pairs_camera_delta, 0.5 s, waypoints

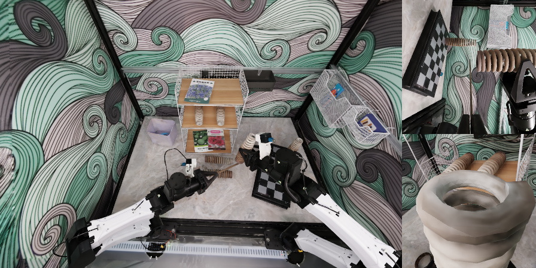R 187 61 678, -51 -46 72, 86 -26 44, 47. L 58 172 691, 87 -29 40, 11 -68 -73, 3. Camera 897, -2 -62 -79

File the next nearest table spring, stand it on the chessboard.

R: position x=+0 y=+0 z=+1 rotation rx=-0.1 ry=+0.3 rz=-0.2 grip=-25 | L: position x=+2 y=-14 z=-13 rotation rx=-0.2 ry=-0.5 rz=-0.2 grip=-3
